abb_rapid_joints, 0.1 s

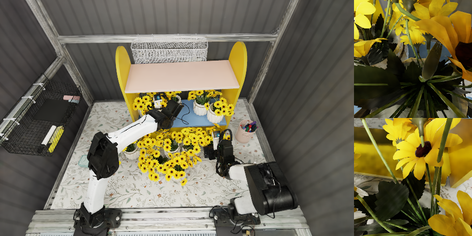R joints 7 82 17 31 -1 -1, 339 -249 59, 82 14 -56, 17 -99 0, 92. L joints -43 124 108 -43 -47 -47, 463 43 195, 77 28 -57, 33 -95 -3, 90. Camera -123 -58 879, 63 0 -78, -1 -100 -2
T_ROB_R: MoveAbsJ [7.0,81.9,17.1,31.4,-0.8,-0.7], vmax, fine, tool0;
T_ROB_R: g_MoveTo 91.6;
T_ROB_L: MoveAbsJ [-42.8,123.7,108.3,-42.9,-47.0,-46.5], vmax, fine, tool0;
T_ROB_L: g_MoveTo 89.5;

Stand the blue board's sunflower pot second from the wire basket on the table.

T_ROB_R: MoveAbsJ [7.2,80.3,16.7,28.1,-0.5,-0.6], vmax, fine, tool0;
T_ROB_R: g_MoveTo 91.8;
T_ROB_L: MoveAbsJ [-42.0,124.1,108.8,-41.8,-45.2,-45.3], vmax, fine, tool0;
T_ROB_L: g_MoveTo 72.4;
